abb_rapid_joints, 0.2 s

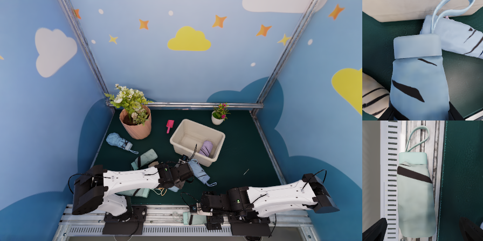R joints 92 60 36 -45 2 -3, 2 -84 81, 4 35 -94, 100 5 6, 92. L joints -69 80 50 -39 -19 -37, 161 47 96, 44 -18 -88, -46 -88 -5, 50. Camera -140 40 882, 66 -1 -75, 1 -100 1
T_ROB_R: MoveAbsJ [91.8,59.7,35.7,-45.2,2.2,-3.1], vmax, fine, tool0;
T_ROB_R: g_MoveTo 92.3;
T_ROB_L: MoveAbsJ [-68.6,79.9,50.2,-39.5,-19.2,-37.0], vmax, fine, tool0;
T_ROB_L: g_MoveTo 50.5;

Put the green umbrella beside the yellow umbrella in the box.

T_ROB_R: MoveAbsJ [91.4,61.5,35.7,-43.1,-2.1,-4.9], vmax, fine, tool0;
T_ROB_R: g_MoveTo 92.5;
T_ROB_L: g_MoveTo 10.4;
